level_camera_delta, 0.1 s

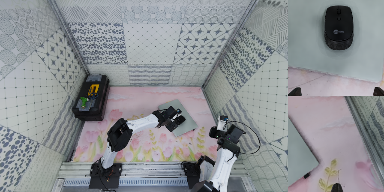R 472 746 323, 19 65 74, 97 0 -25, 0. L 201 804 392, 47 83 31, 54 1 -84, 85. Camera 907, 0 78 63, 100 0 0

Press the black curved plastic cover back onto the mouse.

R500500500 L500466497504500492501
